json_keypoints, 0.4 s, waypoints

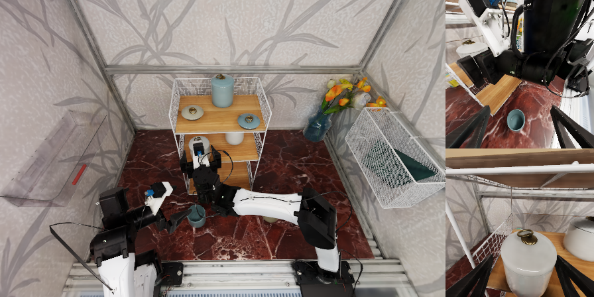R 343 145 303, 98 21 -2, 21 -98 1, 94. L 163 194 284, 56 -78 -28, -82 -58 -1, 94. Camera -118 66 880, 63 -1 -77, -1 -100 1
{"right": {"points": [225.2, 120.5, 305.5, 330.9, 201.0, 302.4, 354.4, 89.4, 303.2]}, "left": {"points": [95.8, 288.5, 317.5, 115.9, 161.5, 283.7, 209.1, 227.5, 284.3]}}

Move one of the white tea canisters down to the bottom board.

{"right": {"points": [238.9, 119.8, 306.7, 340.3, 201.0, 277.8, 365.4, 88.8, 279.3]}, "left": {"points": [95.9, 288.6, 317.3, 115.5, 161.4, 283.6, 209.4, 227.6, 284.0]}}
